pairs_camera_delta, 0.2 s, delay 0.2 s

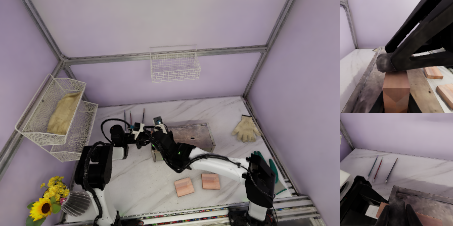R -61 88 768, -33 -40 86, 93 -28 23, 22. L -78 121 814, 100 -7 4, 8 78 -62, 21. Camera 882, -2 -63 -78

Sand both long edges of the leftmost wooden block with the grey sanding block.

R: position x=+60 y=-1 z=+4 rotation rx=-1.0 ry=+2.3 rz=-1.0 grip=-22 | L: position x=+0 y=+0 z=+2 rotation rx=-1.5 ry=-0.2 rz=-0.3 grip=-21
